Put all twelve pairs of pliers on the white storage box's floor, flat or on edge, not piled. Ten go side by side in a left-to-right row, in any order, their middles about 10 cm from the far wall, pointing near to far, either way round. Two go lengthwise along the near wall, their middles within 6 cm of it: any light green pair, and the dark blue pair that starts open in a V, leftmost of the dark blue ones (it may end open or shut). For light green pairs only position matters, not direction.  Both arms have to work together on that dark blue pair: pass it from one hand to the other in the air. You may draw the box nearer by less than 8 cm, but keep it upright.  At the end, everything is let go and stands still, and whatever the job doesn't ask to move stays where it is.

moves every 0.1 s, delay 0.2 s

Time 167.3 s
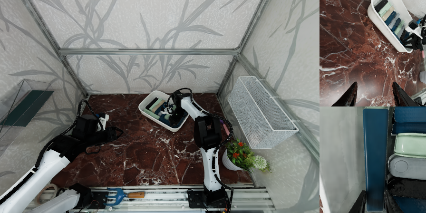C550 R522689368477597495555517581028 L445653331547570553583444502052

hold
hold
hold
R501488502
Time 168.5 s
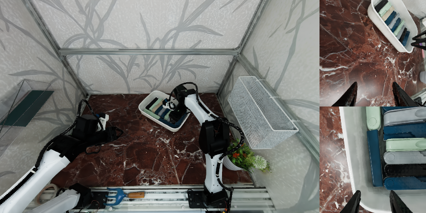C550 R522671367472595511564510576041 L445653331547570553583444502052

R493467513520511512500
R495476513515508508500
R496480512512505506500
R497483509509503504500
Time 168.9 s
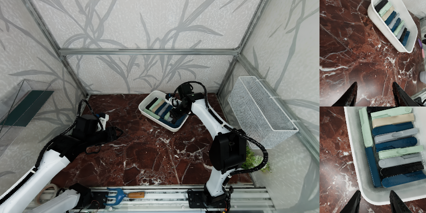C550 R521660368465588533573504568041 L445653331547570553583444502052

R498485507508502503500
R499486505507501502500
R499486504507501502500
R500487504506500501500
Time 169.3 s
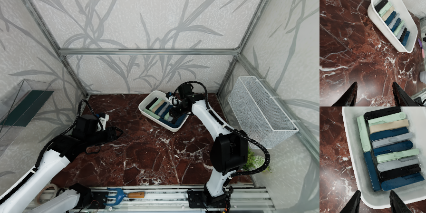C550 R520659369464586537575503566041 L445653331547570553583444502052

R500490503505500501500
R500496502
hold
R501502500
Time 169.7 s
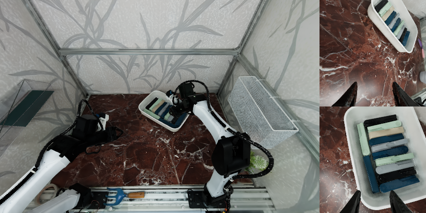C550 R520655370463583542576501566041 L445653331547570553583444502052

hold
hold
hold
hold
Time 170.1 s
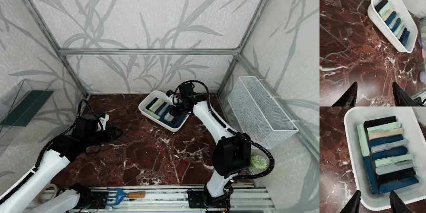C550 R520655370463583542576501566041 L445653331547570553583444502052

hold
hold
hold
hold
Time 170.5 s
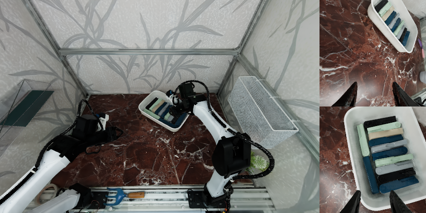C550 R520655370463583542576501566041 L445653331547570553583444502052

hold
hold
hold
hold
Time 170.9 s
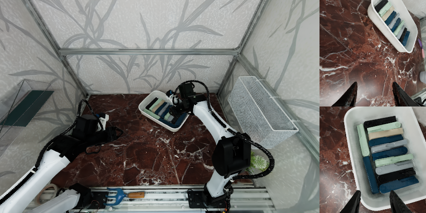C550 R520655370463583542576501566041 L445653331547570553583444502052

done
